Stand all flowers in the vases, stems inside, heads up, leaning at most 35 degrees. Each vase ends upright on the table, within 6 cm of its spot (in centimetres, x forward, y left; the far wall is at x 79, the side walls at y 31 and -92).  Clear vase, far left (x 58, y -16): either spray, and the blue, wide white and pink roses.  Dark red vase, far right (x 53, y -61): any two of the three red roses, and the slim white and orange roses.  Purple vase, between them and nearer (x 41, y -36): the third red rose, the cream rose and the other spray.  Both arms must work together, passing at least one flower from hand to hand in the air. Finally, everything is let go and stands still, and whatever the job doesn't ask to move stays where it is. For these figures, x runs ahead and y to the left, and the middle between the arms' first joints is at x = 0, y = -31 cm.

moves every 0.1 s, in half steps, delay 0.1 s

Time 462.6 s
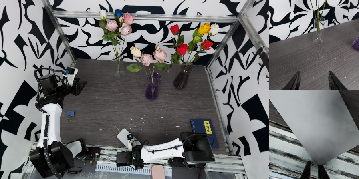C558 R498727283492597523596501526011 L426666373545542579587499451046

R505504510
R505504510
R505504510
R507504509
R505504508
R504502506
R504502504
R504502504
R504502504
R504502504
R504502504
R504502504
R504502504
R504502504
R504502504
R504502504
R504502504
R504502504
R504502502
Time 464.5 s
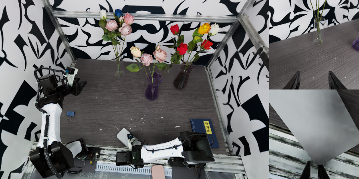C558 R498727284493597524597501525011 L426666373545542579587499451046

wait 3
R504502500
R506492494500496502500
R505482488498494506500
R505454484497492518500
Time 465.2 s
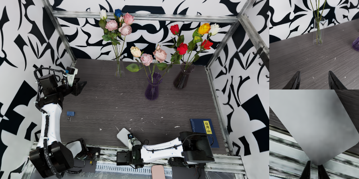C558 R500728284494597525597500525011 L426666373545542579587499451046

R501422484498492530500
R508396495499492536500
R519390509499492534500
R544414527501494518508
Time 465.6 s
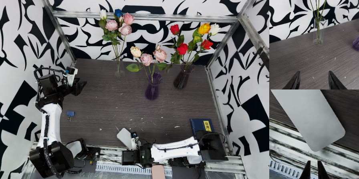C558 R501715283478594524595516527011 L426666373545542579587499451046

R561438537502494504508
R570456543504492494505
R554474526503490492500
R554474524501488492508
